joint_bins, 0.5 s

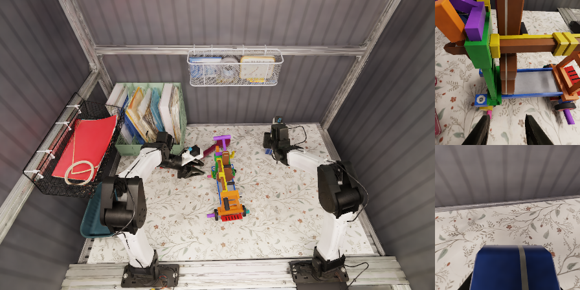R joints 14 115 77 5 18 10, 554 -217 131, 85 -10 -52, -12 -99 0, 48. L joints -5 105 78 -51 58 76, 358 127 161, 5 -86 -51, -100 -5 0, 37. Camera -107 67 894, 63 -1 -78, -2 -100 0

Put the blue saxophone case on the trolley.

128 128 128 127 128 128 10 128 128 128 128 128 128 106
